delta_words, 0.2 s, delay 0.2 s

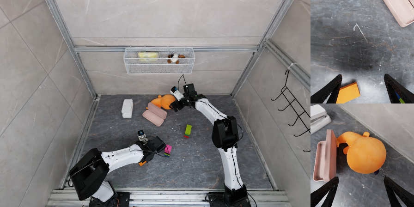R 136 786 672, -47 73 50, 72 -1 70, 94. L -57 842 364, -10 84 53, 93 -10 35, 82. Camera 901, 0 76 65, 100 1 0

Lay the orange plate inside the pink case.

R right 0 open 1 L left 20 up 3 near 56 tipnear 8 ccw 17 tipleft 3 open 1
